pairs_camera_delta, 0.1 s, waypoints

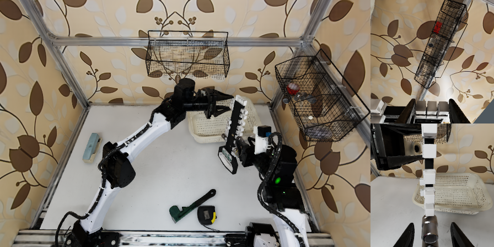R 213 64 717, -31 -54 78, 95 -13 29, 46. L 165 -78 750, 99 -3 12, 3 -87 -49, 40. Camera 889, -1 -63 -78

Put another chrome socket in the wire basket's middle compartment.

R: position x=-6 y=+2 z=-1 rotation rx=+1.1 ry=-1.1 rz=-1.2 grip=+1 | L: position x=+0 y=+0 z=+0 rotation rx=+0.2 ry=+0.4 rz=+0.0 grip=-40
